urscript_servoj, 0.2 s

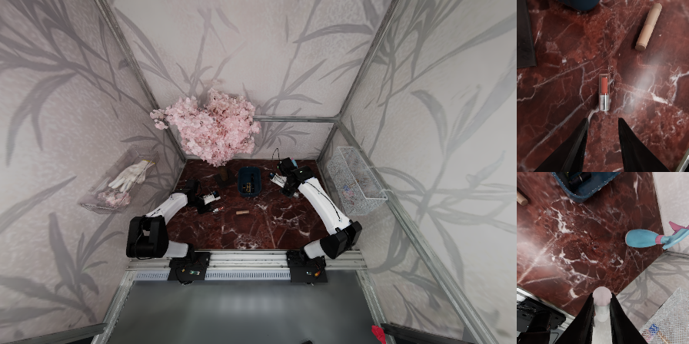R joints 27 83 91 -79 14 -33, 286 -209 250, 37 -9 -92, 77 -53 36, 21. L joints 0 82 49 -44 22 60, 268 238 77, 19 -37 -91, -89 -45 0, 40. Camera -131 -36 899, 64 -2 -77, -1 -100 2
servoj([0.4628, 1.4549, 1.5807, -1.3802, 0.2404, -0.5742]) # right
rq_move(197) # right
servoj([-0.0049, 1.4275, 0.8510, -0.7726, 0.3875, 1.0469]) # left
rq_move(144) # left

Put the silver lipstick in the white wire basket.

servoj([0.3827, 1.3357, 1.5435, -1.3469, 0.2171, -0.5881]) # right
rq_move(216) # right
servoj([-0.0063, 1.4290, 0.8512, -0.7813, 0.3847, 1.0437]) # left
